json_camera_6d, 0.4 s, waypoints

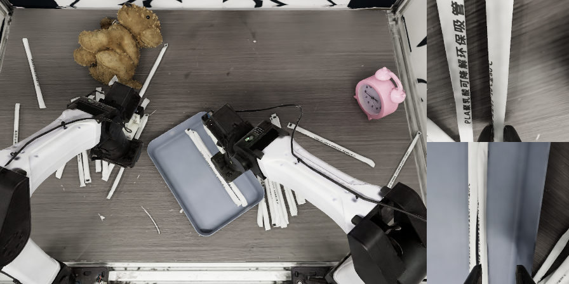R 41 46 806, -14 16 98, 80 -56 21, 27. L -218 43 852, -2 36 93, 94 32 -10, 7. Camera 843, 0 -32 -95
{"right": {"position": [0.041, 0.046, 0.806], "rotation": [-0.581, -0.812, 0.054, 0.802, -0.560, 0.206], "gripper": 0.027}, "left": {"position": [-0.218, 0.043, 0.852], "rotation": [0.331, -0.877, 0.348, 0.943, 0.315, -0.104], "gripper": 0.007}}

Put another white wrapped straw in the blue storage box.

{"right": {"position": [0.101, 0.027, 0.781], "rotation": [-0.630, -0.774, 0.058, 0.766, -0.608, 0.210], "gripper": 0.027}, "left": {"position": [-0.200, 0.029, 0.811], "rotation": [0.327, -0.890, 0.317, 0.945, 0.311, -0.103], "gripper": 0.006}}
